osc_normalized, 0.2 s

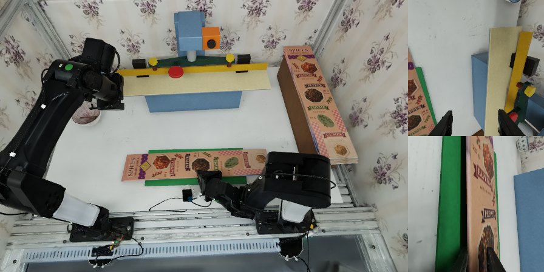R 174 -22 32, 69 54 -48, 58 -3 81, 18. L 348 220 275, 50 -1 -86, 86 0 50, 48. Camera -145 -25 840, 52 -2 -86, -4 -100 0

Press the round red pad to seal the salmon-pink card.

[0.002, 0.003, 0.003, 0.007, -0.002, -0.001, 0.58, 0.000, 0.000, 0.000, 0.000, 0.000, 0.000, -0.08]
